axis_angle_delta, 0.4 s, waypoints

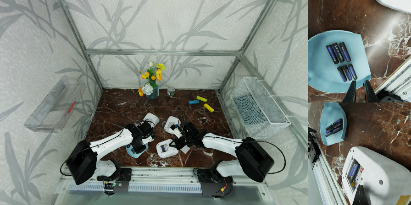R 170 -46 63, -1 71 -70, 54 -58 -61, 0. L 142 159 74, 1 -3 -100, -85 -52 1, 14. Camera -131 60 892, 62 1 -78, 1 -100 0

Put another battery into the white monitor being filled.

right position: -0.2 -0.9 -1.2; rotation: -0.87 0.34 -0.37 4.1
left position: 0.0 2.7 -3.8; rotation: 0.10 0.06 0.99 16.3; gripper: 1.4
